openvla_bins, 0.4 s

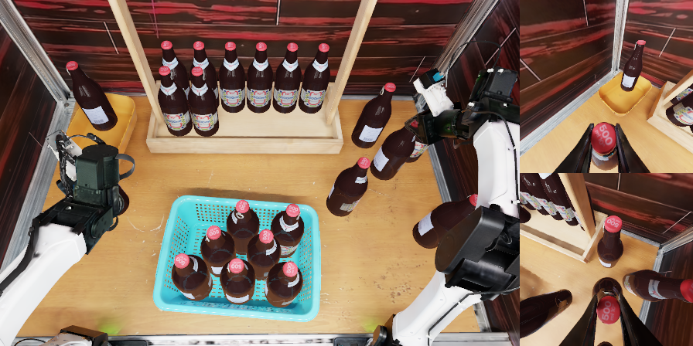R 366 -119 810, -30 -16 94, 90 -37 23, 28. L -386 -20 732, -62 -42 67, 75 -57 33, 29. Camera 867, 3 -48 -88

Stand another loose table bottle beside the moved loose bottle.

131 128 117 122 139 146 0 128 128 128 128 128 128 0
